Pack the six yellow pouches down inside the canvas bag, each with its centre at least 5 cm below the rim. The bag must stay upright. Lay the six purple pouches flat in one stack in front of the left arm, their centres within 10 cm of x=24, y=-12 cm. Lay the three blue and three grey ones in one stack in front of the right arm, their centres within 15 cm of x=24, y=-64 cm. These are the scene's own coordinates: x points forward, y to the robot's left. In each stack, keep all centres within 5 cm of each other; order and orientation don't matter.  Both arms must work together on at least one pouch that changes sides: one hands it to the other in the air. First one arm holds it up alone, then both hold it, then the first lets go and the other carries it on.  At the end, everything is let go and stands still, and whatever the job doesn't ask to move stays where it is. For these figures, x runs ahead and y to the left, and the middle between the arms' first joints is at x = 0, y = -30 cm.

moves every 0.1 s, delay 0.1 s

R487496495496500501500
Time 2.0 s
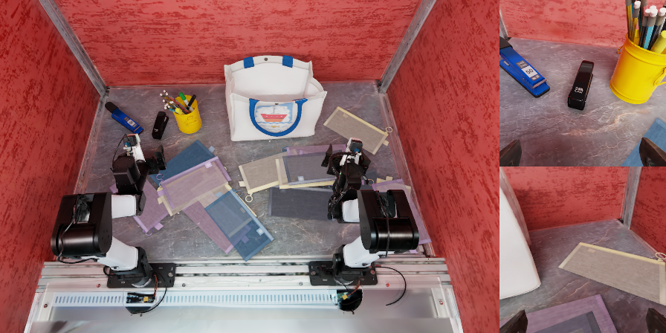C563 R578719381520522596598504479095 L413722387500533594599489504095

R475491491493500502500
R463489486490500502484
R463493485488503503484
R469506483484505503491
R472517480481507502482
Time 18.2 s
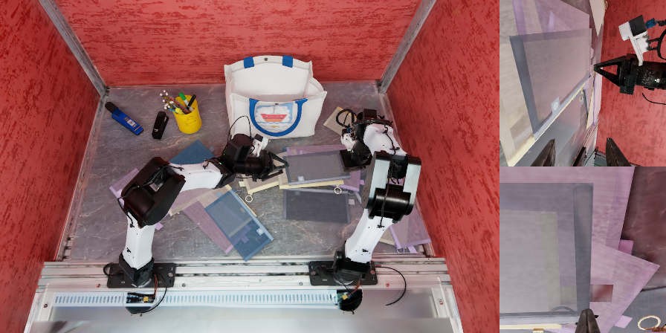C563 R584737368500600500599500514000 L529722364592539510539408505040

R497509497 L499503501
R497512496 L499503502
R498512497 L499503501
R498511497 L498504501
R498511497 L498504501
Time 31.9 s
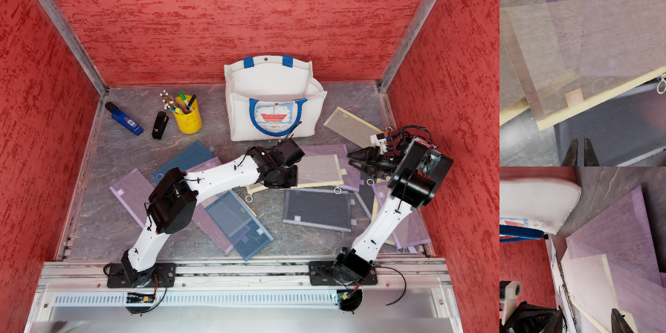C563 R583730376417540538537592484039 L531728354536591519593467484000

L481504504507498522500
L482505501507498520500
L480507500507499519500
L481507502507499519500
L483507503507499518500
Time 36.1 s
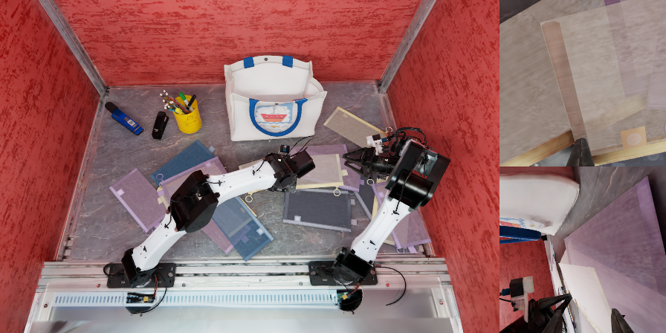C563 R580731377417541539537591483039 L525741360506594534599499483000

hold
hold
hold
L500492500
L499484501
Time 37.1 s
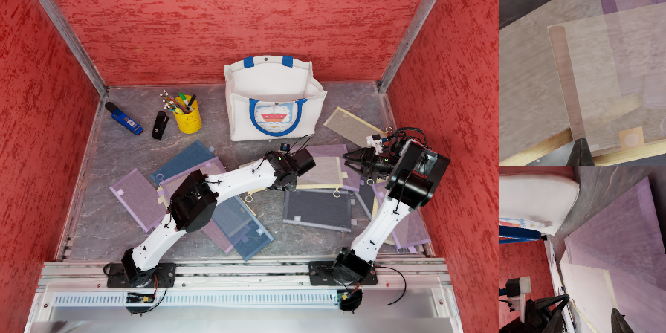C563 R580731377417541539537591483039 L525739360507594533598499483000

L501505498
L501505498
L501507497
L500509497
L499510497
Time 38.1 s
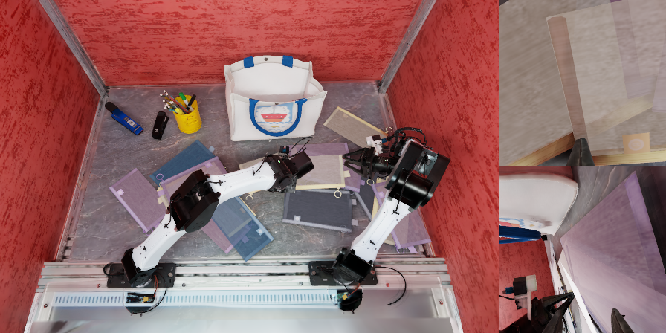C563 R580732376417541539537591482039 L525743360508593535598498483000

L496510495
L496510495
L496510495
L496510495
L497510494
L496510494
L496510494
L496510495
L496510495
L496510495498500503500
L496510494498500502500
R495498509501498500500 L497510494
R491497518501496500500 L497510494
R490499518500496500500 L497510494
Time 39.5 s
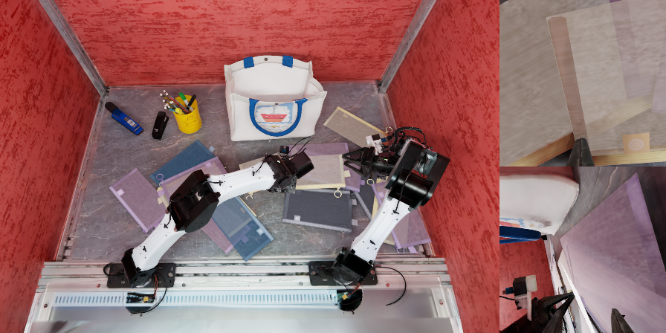C563 R579731379417541537538591485039 L525743360509593535598497483000

R491502511 L497510494
R495503503498501502500 L497510494
R497502502498503502500 L497510494
R491501505499503502500 L497510494
R482500507 L497510494
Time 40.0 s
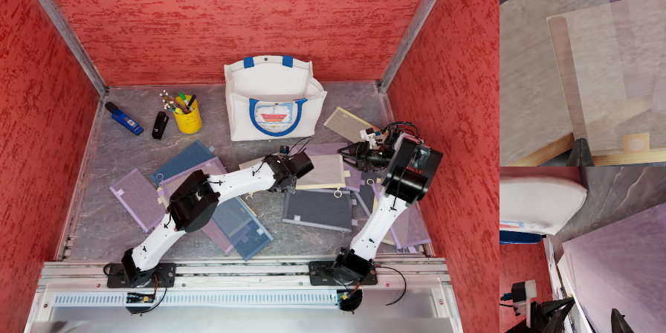C563 R576732382416541535538591485039 L525743360509593535598497483000

R477498510 L497510494
R477493513 L497510494
R488491513504502499500 L496510494498500503500
R497492511504503498500 L496510494498500503500
R505496508504503499478 L496510494498500503500
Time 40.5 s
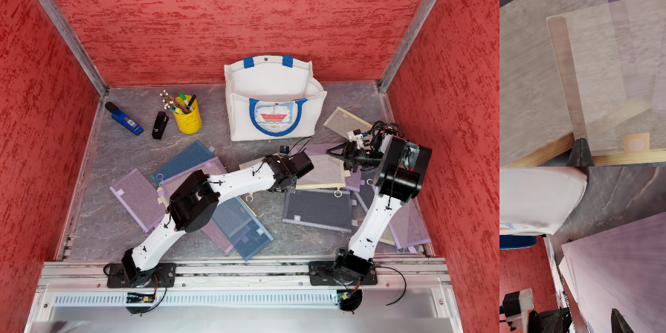C563 R567735384415541533537591482039 L526743360509593535598497483000

R507499504503503499478 L496510494498500503500
R508500502503503499471 L496510494498500503500
R507504499501502499481 L496511494498500503500
R507507497499502497492 L496505494497500503500
R510516495495502492500 L496498493496501503500
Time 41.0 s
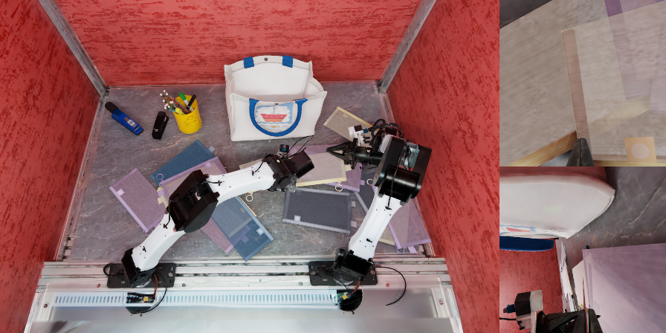C563 R566731386412532536530595490002 L525741361508593537599498483000

R508504495494502492500 L493484494497500503500
R505493495495501493500 L491470496497500502500
R501478497495501493499 L491458497
R498463500497501493499 L493447499
R499459502500501493499 L496451501
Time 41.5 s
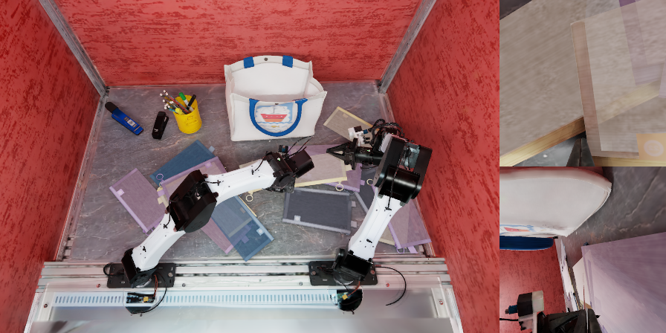C563 R566729385413535535532593484002 L523738358504595531598501483000

R499461503501501495499 L497458502502500497500
R500471501500501497499 L497465502503500497500
R501480499498502498499 L500465503503500496500
R501483499499502498499 L502465505504500495500
R501481499500501497499 L503465505504500494500
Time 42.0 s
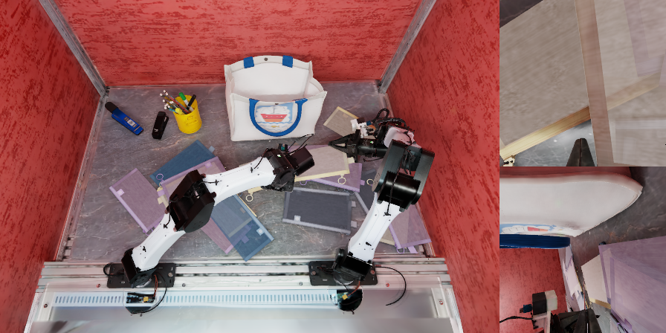C563 R566720386414537535533593484002 L521736357502596530598504482000

R501479501502501497499 L503468505504499494500
R501478501502501496499 L502474504504499496500
R501480501502501496499 L502485503503500498500
R501483500502501497499 L500498501
R502485501502501497499 L497507500
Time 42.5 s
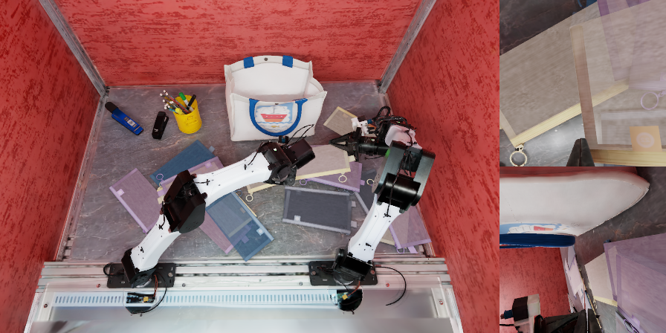C563 R565717386414537535533593483002 L523726359508594533598498483000

R502487500502501497499 L498507500
R502488501502501497499 L498507500
R502488501503501497499 L498507499
R502488501503501496499 L498507499
R502489501503501497499 L499507499
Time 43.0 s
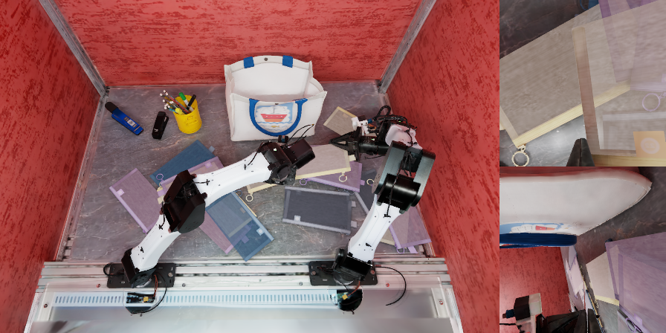C563 R565715386414537535533593483002 L522726359507594534598499483000

R502493501502501497499 L500505499
R502499502 L501504499
R501503502 L501504500
R501503501 L501503500
R500502501 L501503501
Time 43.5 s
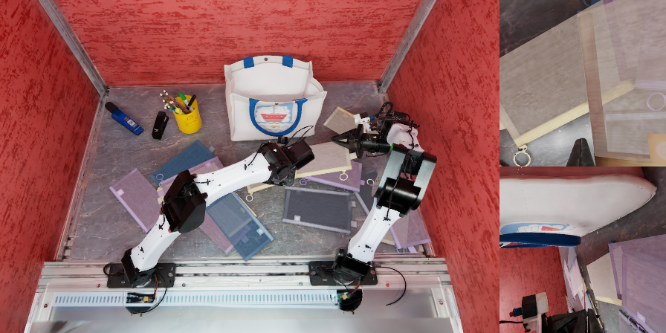C563 R566713386415539536536592484002 L522727359506594534598500483000

L501502500
L501502500
R500502499 L501503500
R499502499 L501502501
R499502499 L500502500
L500502500
R500502499 L500502500
R499502499 L500502500
R499502499 L500502500
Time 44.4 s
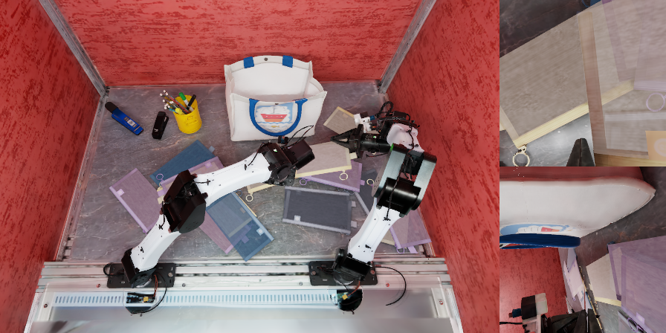C563 R566713386416539537536592485002 L522727359506594534598500483000

hold
hold
hold
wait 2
R496488498505499499499 L494494498497502496500
R491476496510498498499 L487488497494505493500
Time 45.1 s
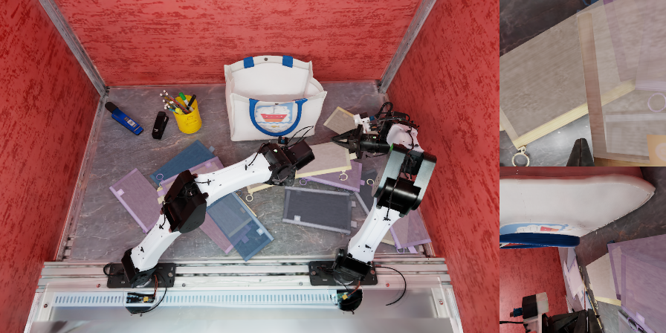C563 R565714386415539536536592485001 L521730358505595532598501482000

R487462494515497496499 L478482494491508490514
R484449495520496495499 L477466496491509484508
R486450496520497495499 L484458497493509481500
R485452496520497496499 L486461495493510480500
R485455495519497497499 L486471492492512481505
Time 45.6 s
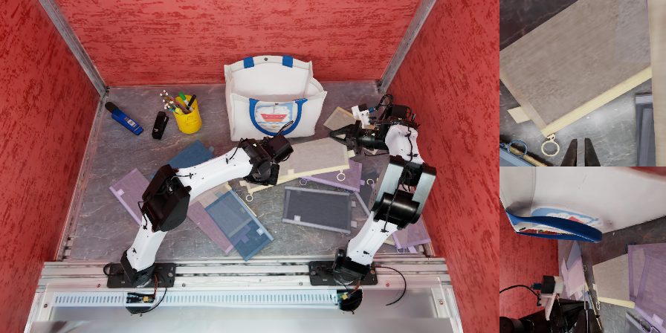C563 R560700383417538540543590504001 L510726358516597520597489476006

R486458497518497498499 L484479490492512483505
R485454497519497497499 L483480491492512483510
R484452497520497497499 L483478491492512482507
R484455497519497497499 L485477491493512482500
R484453497519497497499 L483478490492512481507
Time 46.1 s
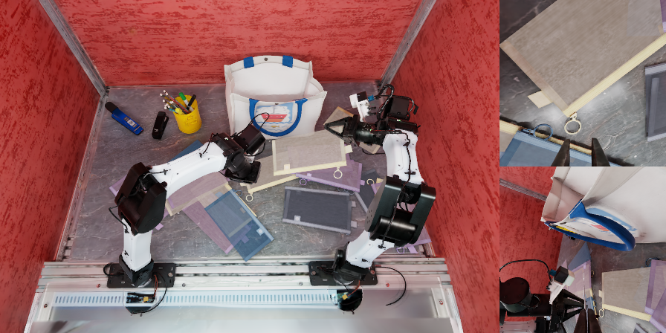C563 R554685381417534544548584524001 L498726355529596504592474470017

R484453498520497497499 L482480489492513481507
R486456499518497497499 L483482488492512482500
R485453500520497496499 L482482488492513482507
R484450502521497495499 L481483486492513481507
R485449503521498495499 L482483485492513482500
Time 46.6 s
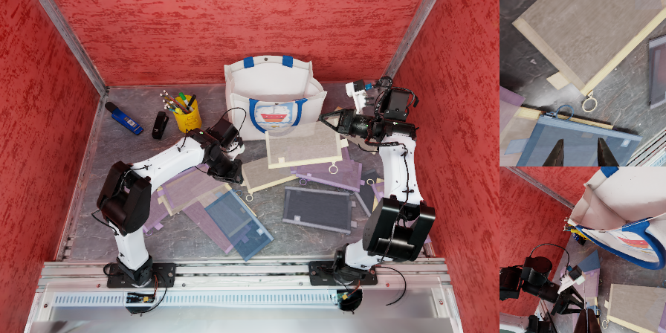C563 R547673380416529546549577541001 L487726354542590489583457465030

R485444505523498494499 L479485483491513483507
R485443506524499494499 L479486483491513482507
R486447507523500494499 L480488482491513483500
R485447508523500494499 L479492481489513483500
R485446509524500494499 L479496481488513483500
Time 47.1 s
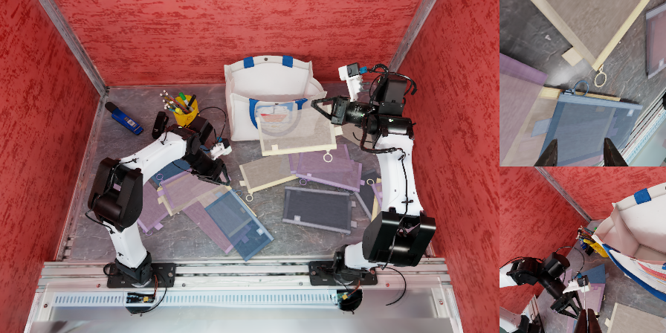C563 R539658381415524547550563559001 L476726353553581476571442461037

R486447510523500494499 L481500481487512484500
R485449515524500494499 L481504481487511484500
R484453520523500494499 L482504481487512483500
R485460523522501495499 L485502482488511483500
R485464528522501494499 L492496486491507486500
